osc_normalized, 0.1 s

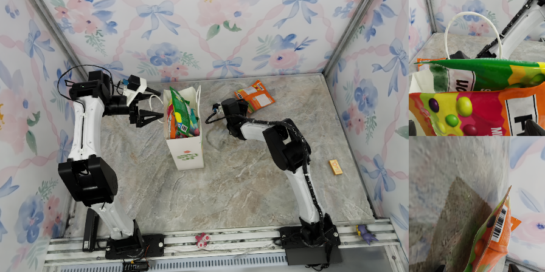R 568 -136 30, 84 -31 -45, 43 -13 89, 48. L 379 184 325, 13 -96 -26, -99 -14 1, 83. Camera -103 46 970, 49 0 -87, -5 -100 -2

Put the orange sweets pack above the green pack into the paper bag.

[0.023, 0.000, 0.003, 0.002, -0.012, -0.081, -0.13, 0.000, 0.000, 0.000, 0.000, 0.000, 0.000, -0.74]
